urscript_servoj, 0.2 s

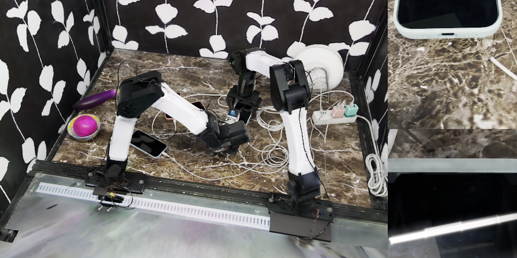R joints 31 125 103 -69 -2 44, 354 -88 62, -4 2 -100, -24 -97 -1, 75. L joints -76 107 61 -19 -39 -52, 198 -55 57, 68 -17 -71, -25 -97 -1, 10. Camera -642 -85 1025, 67 12 -74, 17 -98 -1
servoj([0.5393, 2.1781, 1.8006, -1.2125, -0.0322, 0.7732]) # right
rq_move(46) # right
servoj([-1.3217, 1.8751, 1.0690, -0.3276, -0.6865, -0.9120]) # left
rq_move(227) # left

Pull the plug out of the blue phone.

servoj([0.5391, 2.2017, 1.7707, -1.1115, 0.0051, 0.5567]) # right
rq_move(159) # right
servoj([-1.3715, 1.9644, 1.1866, -0.4004, -0.7111, -1.0011]) # left
rq_move(255) # left
